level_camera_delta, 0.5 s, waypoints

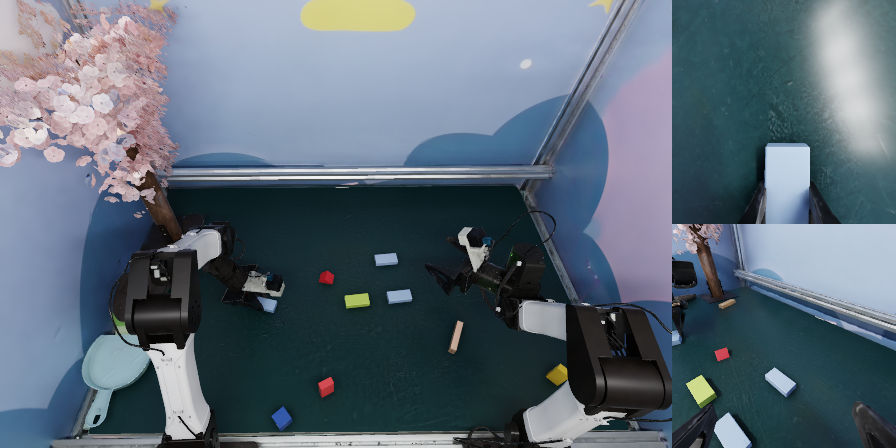R 249 727 503, -74 19 64, 66 2 75, 95. L -183 861 449, 48 87 -13, -24 -1 -97, 28. Camera 876, 0 77 63, 100 0 0

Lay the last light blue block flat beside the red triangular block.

R500500500500500500501 L509455505500496500472
